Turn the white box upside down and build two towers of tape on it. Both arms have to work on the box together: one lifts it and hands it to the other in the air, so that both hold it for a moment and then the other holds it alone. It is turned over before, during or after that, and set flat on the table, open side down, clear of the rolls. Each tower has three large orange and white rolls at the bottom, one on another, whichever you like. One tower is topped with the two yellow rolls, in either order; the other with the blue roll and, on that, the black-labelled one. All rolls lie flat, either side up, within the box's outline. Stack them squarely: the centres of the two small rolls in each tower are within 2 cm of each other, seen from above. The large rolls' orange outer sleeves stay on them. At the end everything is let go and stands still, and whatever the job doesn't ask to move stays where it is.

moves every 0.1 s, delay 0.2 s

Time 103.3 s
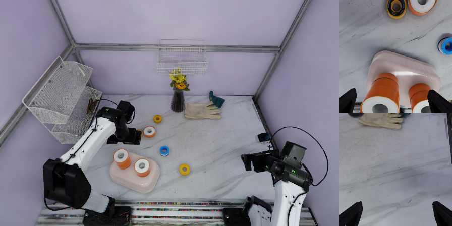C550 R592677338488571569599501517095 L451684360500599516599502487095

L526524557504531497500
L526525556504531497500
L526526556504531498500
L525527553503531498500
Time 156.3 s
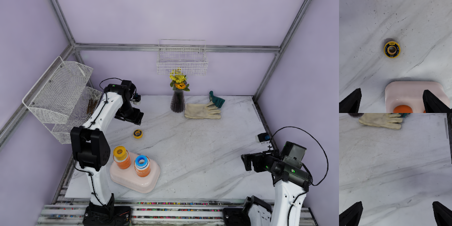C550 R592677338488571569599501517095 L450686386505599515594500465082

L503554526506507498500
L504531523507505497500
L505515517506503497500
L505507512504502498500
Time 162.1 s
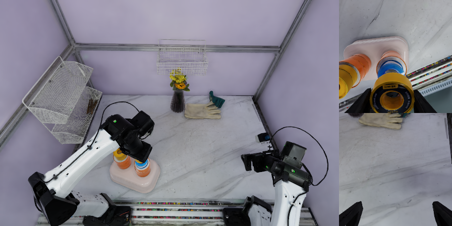C550 R592677338488571569599501517095 L468667332509598516590499457054

L499498500
hold
hold
hold
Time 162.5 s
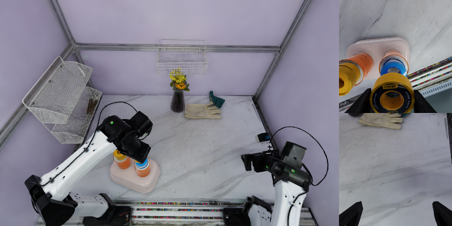C550 R592677338488571569599501517095 L468666332508598518591500458054

L501507501
L501514501
L501518501
L503512502
L504508504503501498490
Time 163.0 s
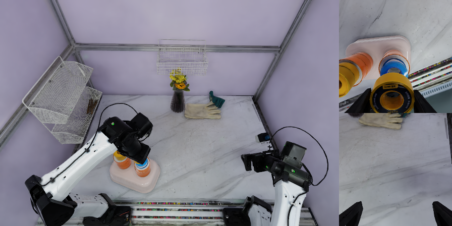C550 R592677338488571569599501517095 L467670331507598517591501458054

L504507504503500497490
L503509504502500498490
L503509504
L504509504
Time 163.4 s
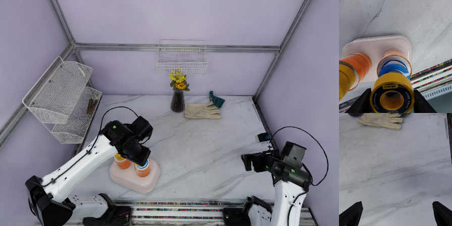C550 R592677338488571569599501517095 L467673331508598518591501458054

L504509503
L503506503
L503503503
L503501503
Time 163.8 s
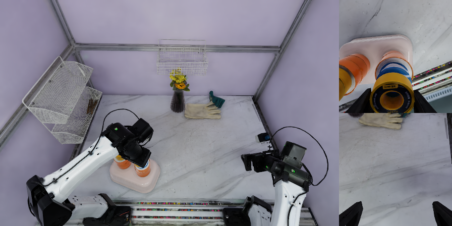C550 R592677338488571569599501517095 L467676331507598518591501458054

L503500502
L502501502
L502501502
L502501501
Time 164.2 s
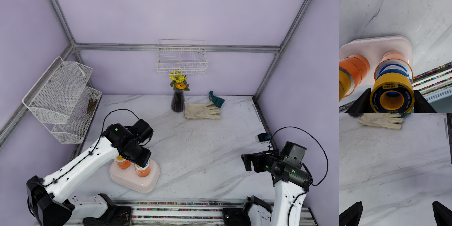C550 R592677338488571569599501517095 L468676331508598518591500458054

L501500501
hold
hold
hold
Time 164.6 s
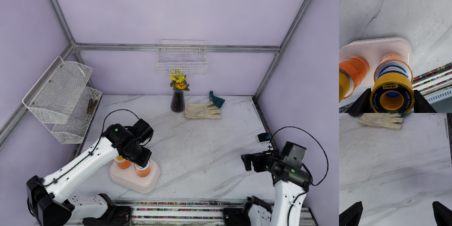C550 R592677338488571569599501517095 L468676332509598519591500458054

L500500500500500500531
L500500500500500500531
L500500499500500500520
hold
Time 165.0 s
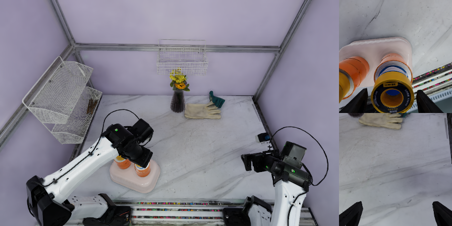C550 R592677338488571569599501517095 L468676332509598519591500458084

hold
hold
L500489500
L500478500
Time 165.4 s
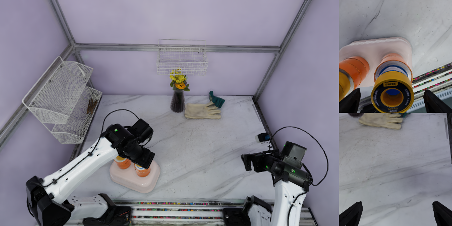C550 R592677338488571569599501517095 L468676332509598519591500458084

L494455503502498499500
L488439506504496499500
L461448512506494499500
L438464516506492501500
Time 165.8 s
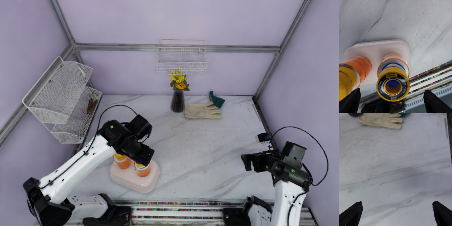C550 R592677338488571569599501517095 L468663334512596524591498460084

L420485519505493502507
L422488521508497500507
L429489524510501498507
L435491528512504497500
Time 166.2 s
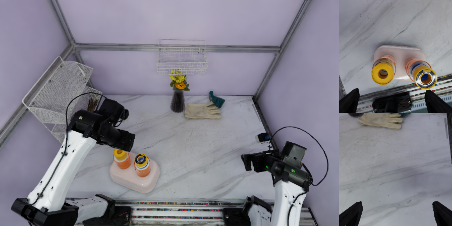C550 R592677338488571569599501517095 L438654342505594534598501481092

L451492528512507497500
L463493529511508497500
L485492524509510498500
L497491518508510498500
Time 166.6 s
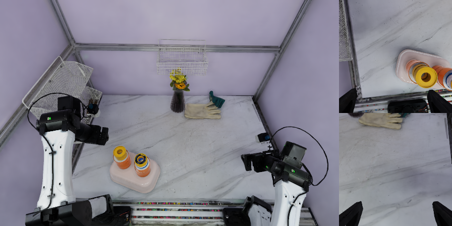C550 R592677338488571569599501517095 L420654346505592540599500487094

L503490512507508499500
L504491510505505499500
L502492509504503499500
L502492508504503499500
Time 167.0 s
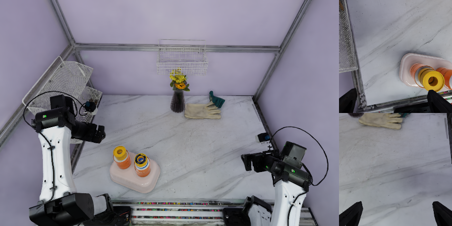C550 R592677338488571569599501517095 L419654349508590542598500481094

L502494507503502499500
L501498505
L500500503
hold
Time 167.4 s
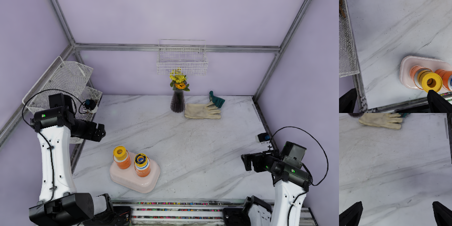C550 R592677338488571569599501517095 L419652351510589545598500479094

hold
hold
hold
hold
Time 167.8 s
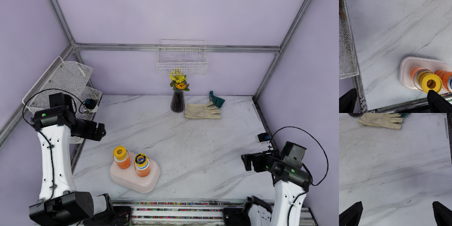C550 R592677338488571569599501517095 L419652351510589545598500479094

hold
hold
hold
hold
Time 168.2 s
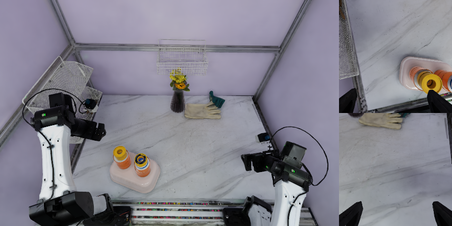C550 R592677338488571569599501517095 L419652351510589545598500479094

hold
hold
hold
hold
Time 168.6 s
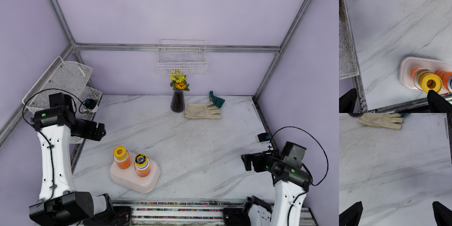C550 R592677338488571569599501517095 L419652351510589545598500479094

hold
